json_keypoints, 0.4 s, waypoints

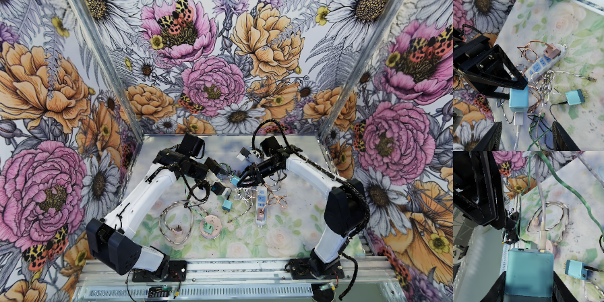R 267 -7 229, -28 88 -39, 78 -3 -62, 41. L 251 59 272, 7 -74 -67, -56 52 -64, 52. Camera -127 57 887, 64 -2 -76, -1 -100 1
{"right": {"points": [300.7, -112.3, 275.8, 243.5, -6.1, 247.8, 291.3, -7.8, 210.1]}, "left": {"points": [243.2, 148.3, 352.0, 231.2, 78.1, 248.9, 271.5, 40.3, 295.1]}}

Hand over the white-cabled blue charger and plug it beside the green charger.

{"right": {"points": [302.6, -109.5, 272.6, 259.1, -3.6, 235.1, 274.7, -3.5, 222.6]}, "left": {"points": [243.6, 147.8, 355.7, 231.5, 76.5, 253.4, 271.4, 38.8, 300.5]}}
